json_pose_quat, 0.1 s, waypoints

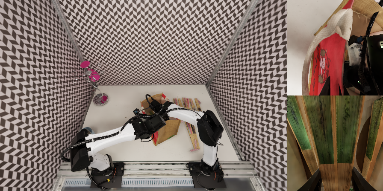R 283 -37 61, 11 4 -99, 40 -92 0, 48. L 237 44 193, 69 -10 -71, 42 -75 52, 12. Camera -114 70 872, 64 1 -77, 0 -100 -1
{"right": {"position": [0.283, -0.037, 0.061], "rotation": [0.010, -0.977, -0.204, -0.056], "gripper": 0.048}, "left": {"position": [0.237, 0.044, 0.193], "rotation": [0.177, 0.872, 0.310, 0.335], "gripper": 0.012}}

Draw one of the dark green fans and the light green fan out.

{"right": {"position": [0.285, -0.036, 0.078], "rotation": [0.017, -0.976, -0.203, -0.073], "gripper": 0.004}, "left": {"rotation": [0.175, 0.872, 0.313, 0.333], "gripper": 0.000}}
